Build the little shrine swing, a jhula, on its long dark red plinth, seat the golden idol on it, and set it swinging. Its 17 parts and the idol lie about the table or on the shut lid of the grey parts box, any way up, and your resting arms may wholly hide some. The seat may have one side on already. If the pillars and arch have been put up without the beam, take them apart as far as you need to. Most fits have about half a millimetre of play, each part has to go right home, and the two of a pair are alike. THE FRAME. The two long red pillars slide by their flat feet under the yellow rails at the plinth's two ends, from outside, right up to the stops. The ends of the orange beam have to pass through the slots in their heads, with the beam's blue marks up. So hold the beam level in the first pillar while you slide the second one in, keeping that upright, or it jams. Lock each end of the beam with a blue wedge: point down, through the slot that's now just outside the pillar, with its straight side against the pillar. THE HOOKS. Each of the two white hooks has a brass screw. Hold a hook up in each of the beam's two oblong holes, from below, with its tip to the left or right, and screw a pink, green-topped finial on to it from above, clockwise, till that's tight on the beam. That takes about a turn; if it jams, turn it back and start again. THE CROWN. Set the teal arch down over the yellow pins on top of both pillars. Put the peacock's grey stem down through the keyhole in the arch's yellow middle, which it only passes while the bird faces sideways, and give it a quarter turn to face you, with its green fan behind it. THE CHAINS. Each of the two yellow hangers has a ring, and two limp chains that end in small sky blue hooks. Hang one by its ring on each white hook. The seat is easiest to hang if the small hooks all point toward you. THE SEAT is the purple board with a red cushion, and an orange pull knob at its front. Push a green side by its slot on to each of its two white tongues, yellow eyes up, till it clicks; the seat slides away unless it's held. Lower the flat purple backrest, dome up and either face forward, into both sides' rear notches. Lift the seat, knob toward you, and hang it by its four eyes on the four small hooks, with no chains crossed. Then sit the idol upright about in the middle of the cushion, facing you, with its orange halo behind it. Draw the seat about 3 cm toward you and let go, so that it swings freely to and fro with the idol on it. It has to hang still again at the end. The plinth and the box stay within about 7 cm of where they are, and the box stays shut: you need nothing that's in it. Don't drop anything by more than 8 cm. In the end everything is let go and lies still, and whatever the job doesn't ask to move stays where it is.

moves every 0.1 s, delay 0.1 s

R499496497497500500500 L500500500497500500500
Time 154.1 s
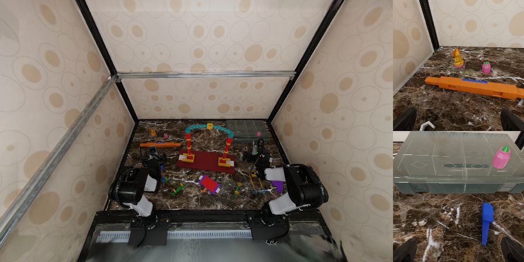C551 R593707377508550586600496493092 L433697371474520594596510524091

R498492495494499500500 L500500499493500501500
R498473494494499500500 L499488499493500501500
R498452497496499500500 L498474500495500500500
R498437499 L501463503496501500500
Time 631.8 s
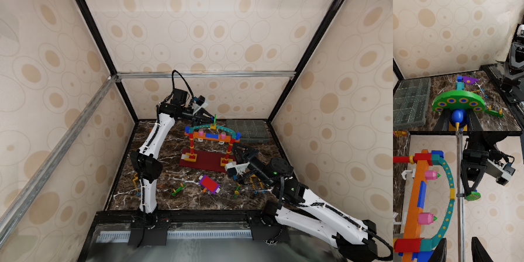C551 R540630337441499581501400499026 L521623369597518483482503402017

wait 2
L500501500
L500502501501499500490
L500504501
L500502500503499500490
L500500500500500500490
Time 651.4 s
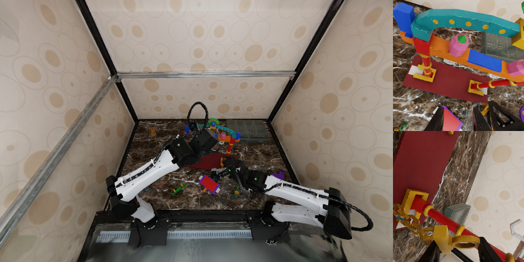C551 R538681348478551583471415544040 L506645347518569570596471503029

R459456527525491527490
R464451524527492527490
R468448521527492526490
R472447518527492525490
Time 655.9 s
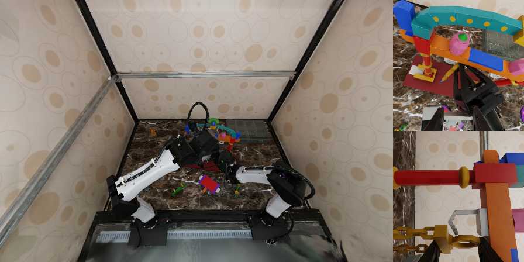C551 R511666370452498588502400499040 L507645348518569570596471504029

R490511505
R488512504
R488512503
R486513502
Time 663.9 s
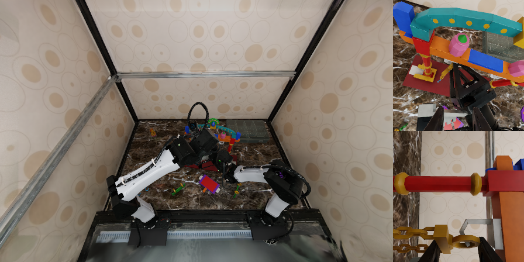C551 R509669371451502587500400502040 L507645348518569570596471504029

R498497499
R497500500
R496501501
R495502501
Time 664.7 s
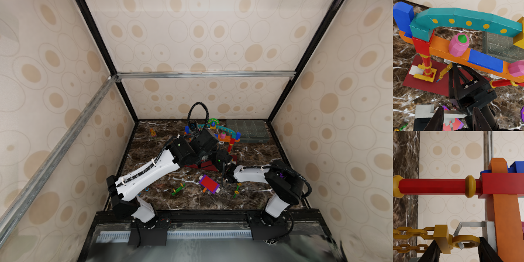C551 R509668371451501587500400502040 L507645348518569570596471504029

R494507501
R494506501
R495506501
R495506501
R495506501
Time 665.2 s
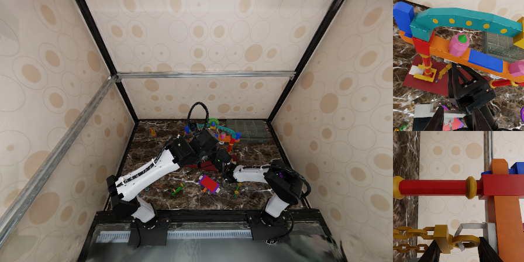C551 R508668371451501587500400502040 L507645348518569570596471504029

R495505501
R497504500
hold
hold
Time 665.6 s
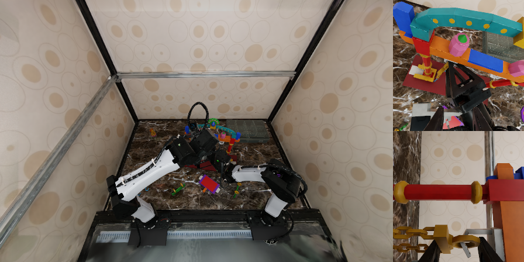C551 R507669371450501587500400502040 L507645348518569570596471504029

hold
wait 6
R500502500
R500503500
R500504500499500499490
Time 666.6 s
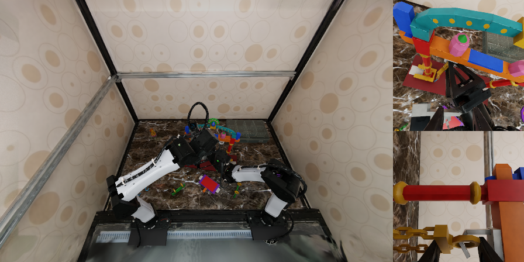C551 R507670371450501587500400502040 L507645348518569570596471504029

R500504501
R500503500
R500503500
R501502500499500499514
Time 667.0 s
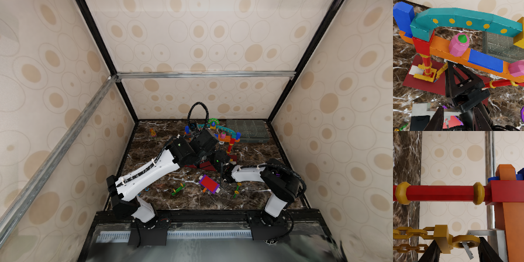C551 R507670371450502587500400502041 L507645348518569570596471504029

R501501501500500499509
R500501500500500499505
hold
R505501497
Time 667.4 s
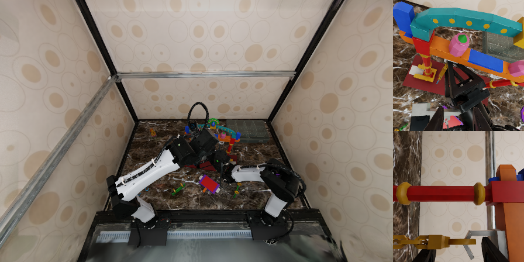C551 R507670371450502587500400502048 L507645348518569570596471504029

R509500494500501499500
R512501489
R515500485
R517496481500502500500
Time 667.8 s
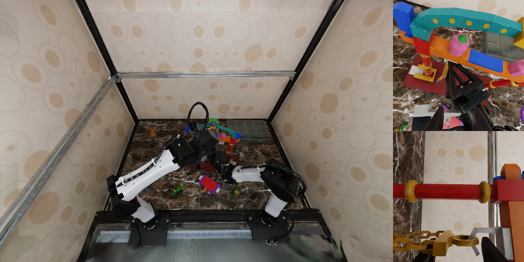C551 R508673369450504586498400504048 L507645348518569570596471504029

R518494480
R518495481501503501500
R516498487500503500500
R514498489500503500500
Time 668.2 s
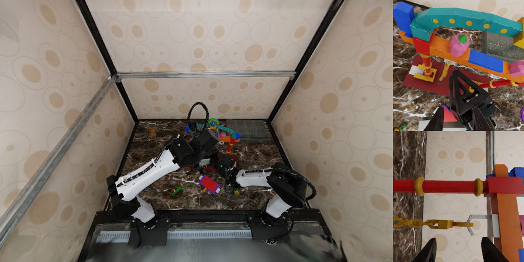C551 R511671363449503586499400503048 L507645348518569570596471504029

R512498490
R512499489
R512499489
R512499490
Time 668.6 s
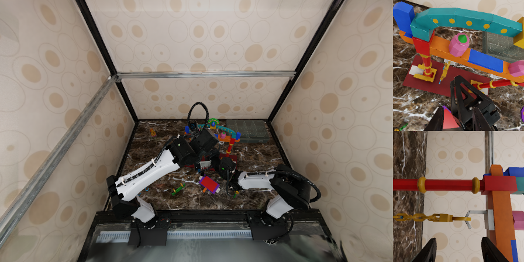C551 R512671361449503586499400503048 L507645348518569570596471504029

R512499491
R510500493500502500500
R508502495
R508501497
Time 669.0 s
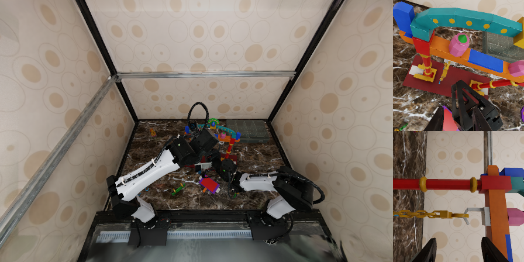C551 R512671359449503586499400503048 L507645348518569570596471504029

R508500497
R508500498
R508500498
R508500498
R507499498
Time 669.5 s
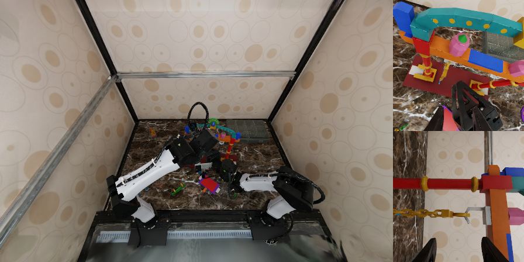C551 R513671358450503586499400503048 L507645348518569570596471504029

R504499499
R502499499
hold
hold
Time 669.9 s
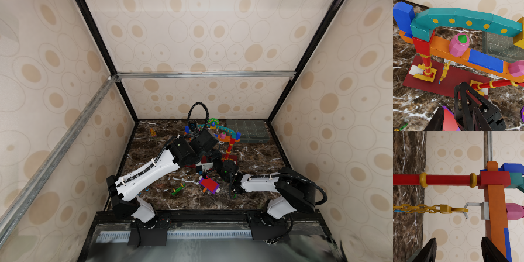C551 R514670358450502587499400502048 L507645348518569570596471504029

hold
hold
L488509499499503507500
L476518498499505514500
L457530500496508524519
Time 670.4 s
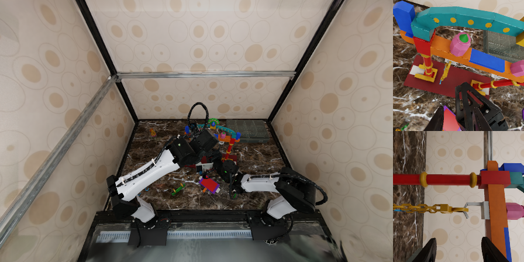C551 R514670358451502587499400502048 L504649348515571569597476504029

L445533501495510529519
L437535499493511532524
L436539495490513534515
L436540489486515534523
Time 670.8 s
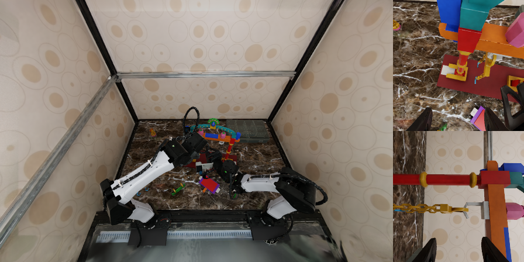C551 R514670358451502587499400502048 L485660350497577564600505499062

L436540486484515533516
L437540479481516531514
L438540474479517530507
L441540472476519528500
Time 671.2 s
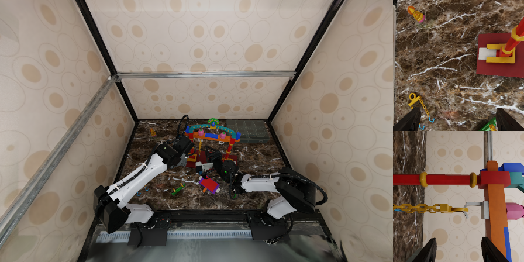C551 R514670358451502587499400502048 L461675345475583550591538484084

L444539472474520526500
L449540487470522524500
L453542502466523522500
L453540516462524519500
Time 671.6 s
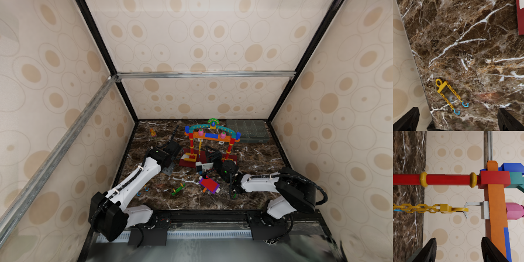C551 R514670358451502587499400502048 L444685342461586534578550463084

L452540524460526515500
L449540518459527508500
L447537514460526502500
L448538501461524496500
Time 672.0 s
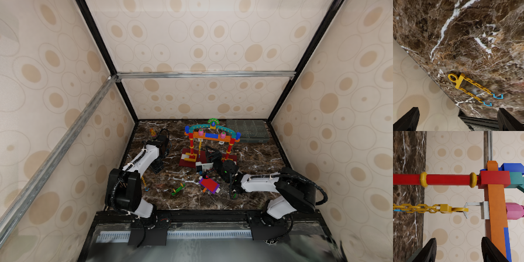C551 R514670358451502587499400502048 L422701347451587499562534429084

L451539490461521492500
L466528488470515491500
L481516491480510492500
L496505496490507494500
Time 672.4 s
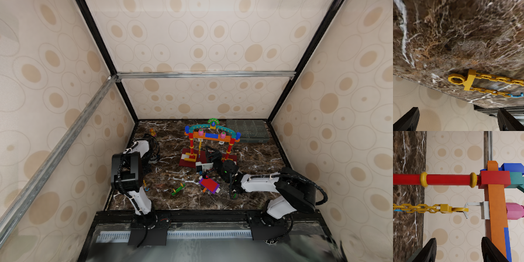C551 R514670358451503587499400502048 L409711344454586480556510417084

L502500498494505495500
L504500497495503495500
L504500497496502496500
L505500497496501496500
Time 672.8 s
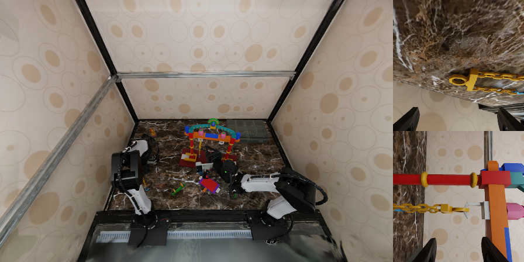C551 R514671358451503587499400503048 L409711345454587480553508415084

L505501496496500496500
L504501497497500497500
L503501495497500498500
L502501495497500498500
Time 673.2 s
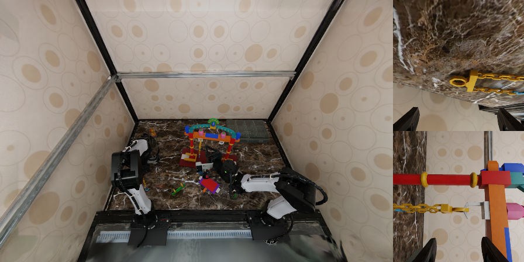C551 R514671358451503587499400503048 L410711345456587479553506415084

L501500497
hold
hold
hold
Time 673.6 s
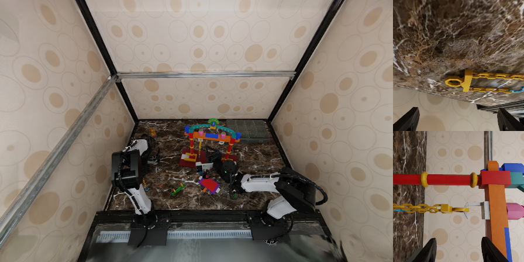C551 R514671358451503587499400503048 L410711344457588477553504415084

hold
L498506498
L497512496498501500500
L493519495
L492524493496501499500
L492521493497501499500
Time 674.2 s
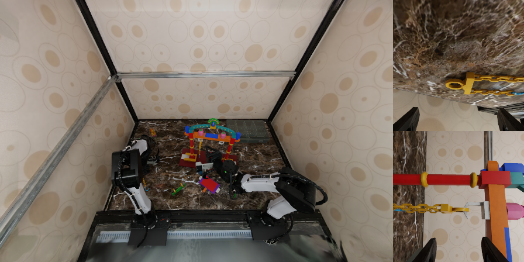C551 R514671358451503587499400503048 L409714343458587475553502415084

L493518495
L495515496499501500500
L496515495
L497513495
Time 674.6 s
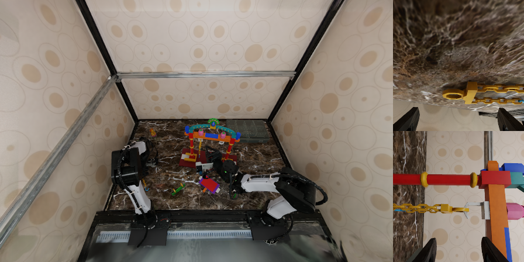C551 R514671358451503587499400503048 L406718343459587474553500415084

L497512495
L496511495
L495512495
L496511494
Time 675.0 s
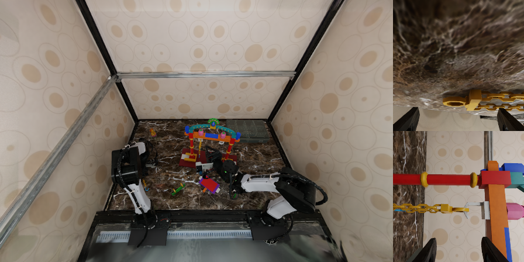C551 R514671358451503587499400503048 L405720343459588474553500415084

L497509494
L497507495
L498506495
L499505495
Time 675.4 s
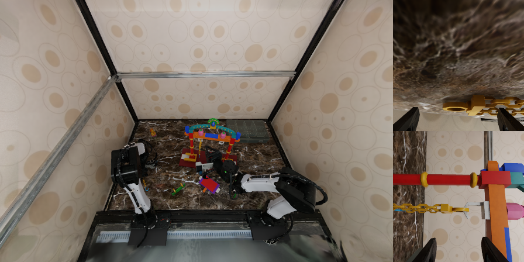C551 R514671358451503587499400503048 L404721343459588475553500415084

L500505494
L500505494
L500505494
L500503495
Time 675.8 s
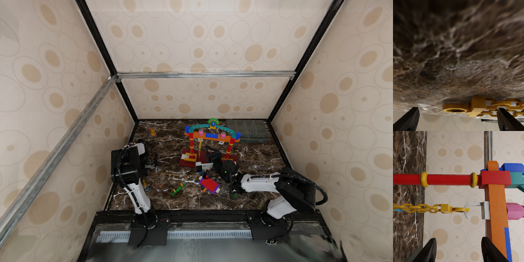C551 R514671358451503587499400503048 L404722342459588474553500415084

L499502497
hold
hold
hold
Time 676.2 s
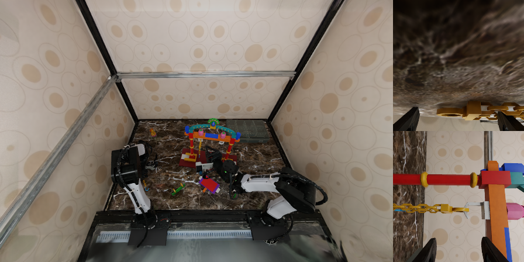C551 R514671358451503587499400503048 L404723341459587474553499415084

hold
hold
hold
hold
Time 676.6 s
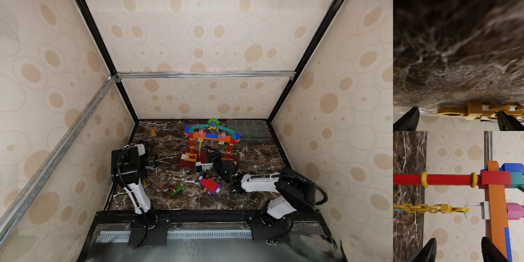C551 R514671358451503587499400503048 L404723341458587474552500415084

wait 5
L500499500500499500460
L500500500500499500460
L500499500500499500460
L500499500500500500480
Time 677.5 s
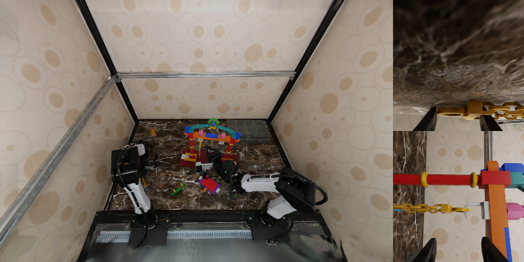C551 R514671358451503587499400503048 L404723341458587474552500415040

L500499500500500500487
L500499500500500500487
L500500500500500500487
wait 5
R505506495493500504500 L504489501501499499490
R510513490486501507500 L507479501501499498490
R519512479478502516500 L512464496
